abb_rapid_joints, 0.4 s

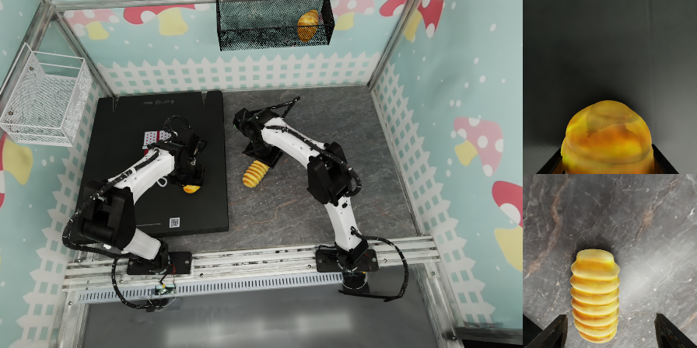R joints 41 125 109 -72 9 73, 342 -40 88, 12 -10 -99, -54 -84 2, 71. L joints -20 87 57 -51 -2 -13, 270 216 68, 14 -1 -99, -9 -100 0, 59. Camera -166 -7 965, 46 -2 -89, -2 -100 1
T_ROB_R: MoveAbsJ [40.8,124.7,109.2,-72.0,8.9,73.1], vmax, fine, tool0;
T_ROB_R: g_MoveTo 71.4;
T_ROB_L: MoveAbsJ [-19.8,87.5,56.8,-50.8,-1.7,-12.7], vmax, fine, tool0;
T_ROB_L: g_MoveTo 59.4;

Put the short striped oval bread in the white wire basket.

T_ROB_R: g_MoveTo 71.9;
T_ROB_L: MoveAbsJ [-16.8,85.6,68.5,-63.3,-1.4,-9.4], vmax, fine, tool0;
T_ROB_L: g_MoveTo 52.7;
